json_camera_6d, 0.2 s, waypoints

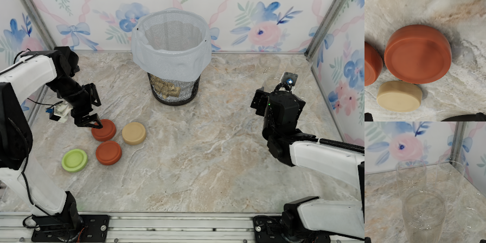R 299 -85 732, 34 -61 71, 94 29 -20, 93. L -278 -24 770, 30 48 82, -25 -79 55, 93. Camera 714, 0 -56 -83
{"right": {"position": [0.299, -0.085, 0.732], "rotation": [0.080, -0.737, -0.671, 0.936, 0.287, -0.203], "gripper": 0.093}, "left": {"position": [-0.278, -0.024, 0.770], "rotation": [-0.922, 0.370, 0.114, -0.250, -0.794, 0.555], "gripper": 0.093}}

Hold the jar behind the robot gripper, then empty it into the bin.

{"right": {"position": [0.300, -0.083, 0.735], "rotation": [0.076, -0.742, -0.666, 0.936, 0.284, -0.210], "gripper": 0.094}, "left": {"position": [-0.279, -0.024, 0.770], "rotation": [-0.921, 0.374, 0.110, -0.255, -0.791, 0.556], "gripper": 0.094}}
